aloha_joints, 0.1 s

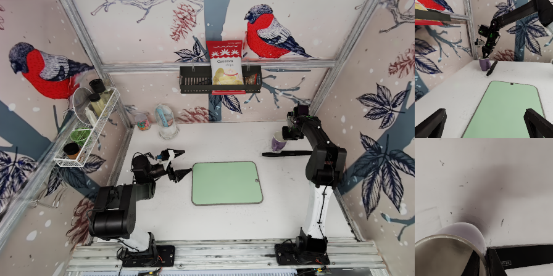R joints -7 132 118 -50 -2 -4, 548 -378 93, 42 -3 -91, -7 -100 0, 8. L joints 3 90 29 61 72 6, 329 161 204, 36 -93 0, -93 -36 -10, 87. Camera -119 58 895, 64 1 -77, -1 -100 -2
[0.058, 1.569, 0.504, 1.072, 1.262, 0.102, 0.98, -0.125, 2.304, 2.054, -0.866, -0.037, -0.069, 0.09]

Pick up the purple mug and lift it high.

[0.058, 1.569, 0.504, 1.072, 1.262, 0.102, 1.00, -0.126, 2.288, 2.053, -0.868, -0.039, -0.068, 0.00]
